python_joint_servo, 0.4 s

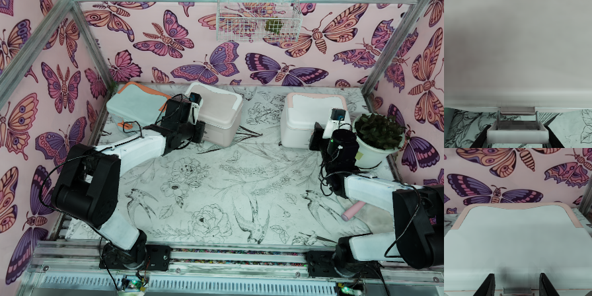R joints 10 78 25 38 14 4, 391 -269 169, 97 -6 -24, -6 -100 -1, 42. L joints -21 90 54 -4 -1 0, 409 148 133, 71 -26 -66, -35 -94 0, 42. Camera -161 37 842, 56 3 -83, 4 -100 -1
right.servo_j([0.182, 1.353, 0.442, 0.669, 0.245, 0.062])
right.gripper.move(0.042)
left.servo_j([-0.373, 1.571, 0.935, -0.078, -0.013, 0.006])
left.gripper.move(0.042)

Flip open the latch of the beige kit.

right.servo_j([0.184, 1.429, 0.400, 0.829, 0.242, 0.043])
left.servo_j([-0.371, 1.586, 0.688, 0.493, -0.012, 0.014])
left.gripper.move(0.000)
